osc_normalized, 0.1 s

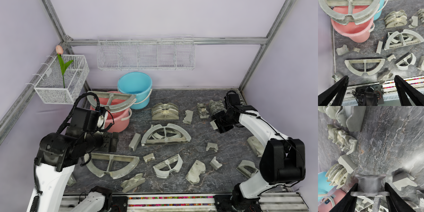R 360 -256 113, 34 20 -92, -81 -43 -39, 53. L 180 264 307, 55 -7 -83, -14 -99 0, 92. Camera -122 62 864, 64 -1 -77, -1 -100 0

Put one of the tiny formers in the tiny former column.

[0.019, -0.009, 0.005, -0.065, -0.067, 0.060, 0.74, 0.000, 0.000, 0.000, 0.000, 0.000, 0.000, -1.00]
